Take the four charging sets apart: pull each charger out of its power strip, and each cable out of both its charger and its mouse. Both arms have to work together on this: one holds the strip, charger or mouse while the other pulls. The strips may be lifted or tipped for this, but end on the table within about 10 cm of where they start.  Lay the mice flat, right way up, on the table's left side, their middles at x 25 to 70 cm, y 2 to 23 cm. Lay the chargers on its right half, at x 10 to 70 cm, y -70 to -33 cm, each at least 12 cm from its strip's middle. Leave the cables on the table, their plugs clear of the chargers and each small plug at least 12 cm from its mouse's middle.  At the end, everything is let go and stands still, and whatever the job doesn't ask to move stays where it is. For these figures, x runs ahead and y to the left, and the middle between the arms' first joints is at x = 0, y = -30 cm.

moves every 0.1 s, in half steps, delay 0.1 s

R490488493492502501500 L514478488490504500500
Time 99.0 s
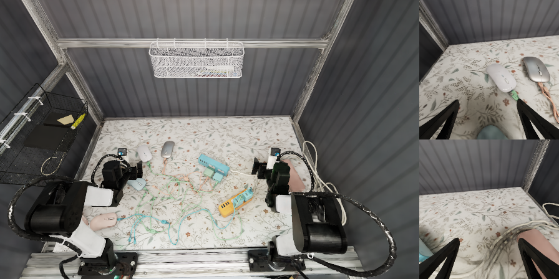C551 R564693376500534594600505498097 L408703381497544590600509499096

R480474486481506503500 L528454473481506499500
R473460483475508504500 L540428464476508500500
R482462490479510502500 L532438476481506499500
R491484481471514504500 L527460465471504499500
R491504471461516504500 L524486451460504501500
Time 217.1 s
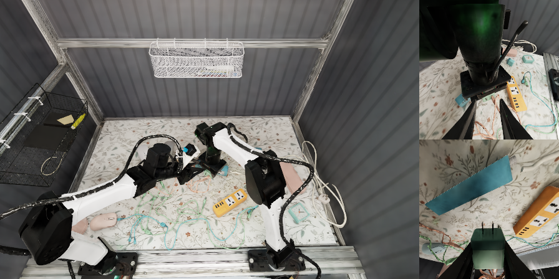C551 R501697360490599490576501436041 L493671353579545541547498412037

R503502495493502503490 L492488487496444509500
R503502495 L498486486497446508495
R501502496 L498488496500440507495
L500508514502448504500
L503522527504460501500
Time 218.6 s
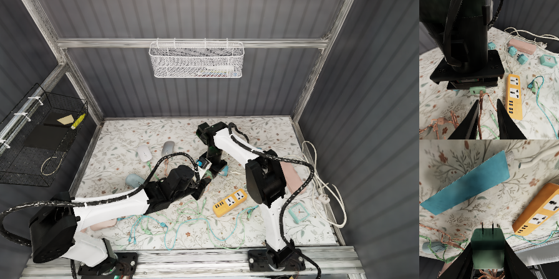C551 R501697359489598487576500435041 L499681346561554558570499428030

L492510529507486497500
L492504526507486497500
L493500524507486497500
L493500524507486497500
L493500524507486497500
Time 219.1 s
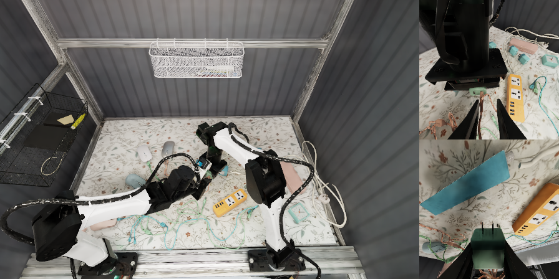C551 R501697359489598487576500435041 L499682347560554559570499429030

L493500520505488496500
L492500514504490498500
L494500508501494498500
L497500505
hold
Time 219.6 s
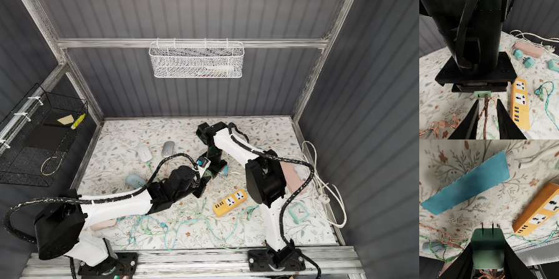C551 R501697359489598487576500435041 L498682350557551564574500433030

hold
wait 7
L503516502501500498500
L507528507
L508534510
L508526513503500495500
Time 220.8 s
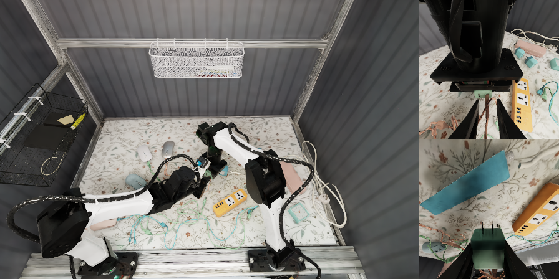C551 R501697359489598487576500435041 L498686351557552564575500433030

L509510511506500492500
L510496510509500491500
L510498507506500495500
L509500509505500496500
L509506509
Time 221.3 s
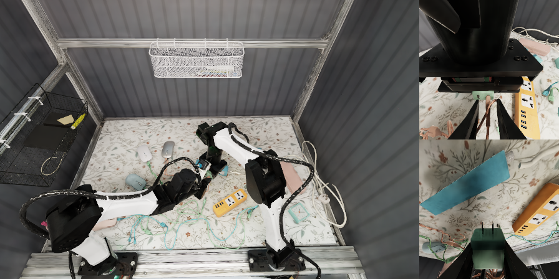C551 R501697359489598487576500435041 L499690352557551565575500434030

L509510509
L507506507
L504502505
L502498504
L502498504
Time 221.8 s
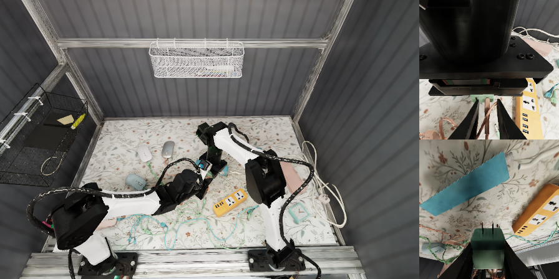C551 R502697359489599487576500435041 L500692353557550565575500434030

L500498503
hold
hold
hold
hold
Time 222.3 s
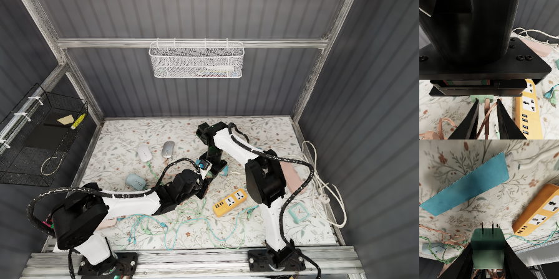C551 R502697359489599487576500435041 L500692353558549565575499434030

L499500502500500500471
L499500502500500500471
L499500502500500500483
L499500502500500500483
L499500502500500500483
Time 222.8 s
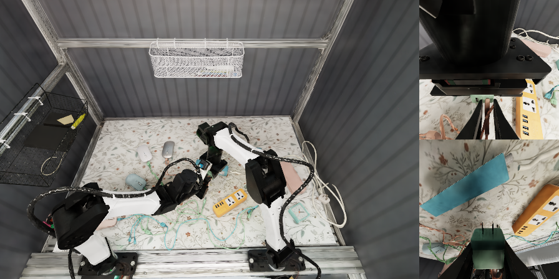C551 R502697359489599487575500434041 L500692353558549565575499434019

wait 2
R512502514506502495490 L497504493499502502490
R525506530511504491490 L494508484497504505490
R536510542518506485490 L494508484497504505490
R544514553521506480490 L493508485497504505490
R551516560525508478490 L495508487497502505490
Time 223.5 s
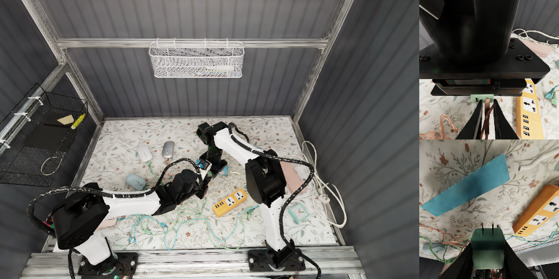C551 R502697359489599487575500434041 L500692353558549565575500434019

R558518567526508477490 L496508485495502504490
R556518566526508477490 L490500476493502507490
R557516565524508476490 L485494465489502509490
R557516562524508476490 L478488458485500511490
R557516562524508476490 L472480453484498513490
